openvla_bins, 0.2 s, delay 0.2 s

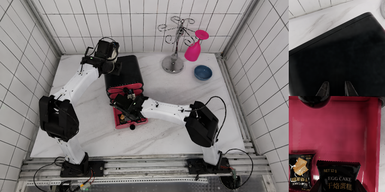R -54 90 879, -8 13 99, 98 -18 11, 41. L -148 -152 879, 17 -13 98, 96 25 -14, 23. Camera 884, 1 -50 -86

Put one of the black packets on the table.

162 125 142 127 130 129 108 128 128 128 129 127 127 60
